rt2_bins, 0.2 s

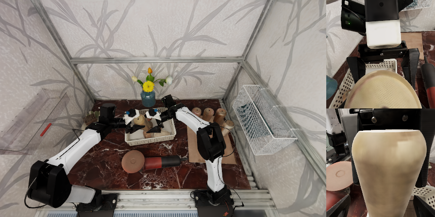R 348 43 219, -25 92 -30, 95 29 13, 93. L 342 67 260, 29 -89 -35, -95 -23 -19, 62. Camera -91 -45 878, 64 -1 -76, -4 -100 -1

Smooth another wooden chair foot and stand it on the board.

0 127 131 127 128 128 128 0 128 128 128 128 128 128 199
